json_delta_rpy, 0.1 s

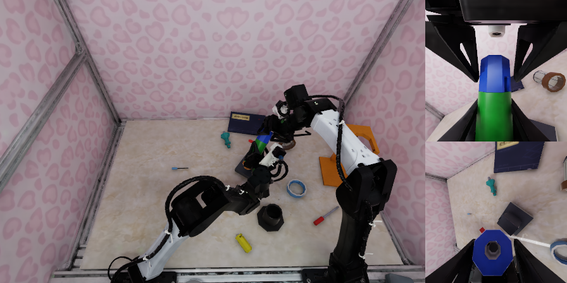R 449 -121 218, 29 48 -83, -5 -86 -52, 61. L 424 -96 182, 99 -10 9, -4 -86 -52, 44. Camera -108 85 871, 63 -1 -78, -1 -100 0

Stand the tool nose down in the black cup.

{"right": {"grip": 0.62}, "left": {"grip": 0.00}}
